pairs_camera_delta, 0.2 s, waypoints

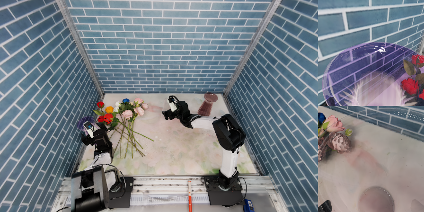R 71 29 970, -49 -23 84, 83 -41 38, 92. L -421 144 797, -76 -39 52, 64 -58 50, 92. Camera 876, 1 -65 -76

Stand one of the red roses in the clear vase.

R: position x=+21 y=-24 z=-54 rotation rx=+6.0 ry=-1.1 rz=+3.6 grip=+1 | L: position x=+33 y=+17 z=-18 rotation rx=-1.2 ry=+0.8 rz=-0.5 grip=+1
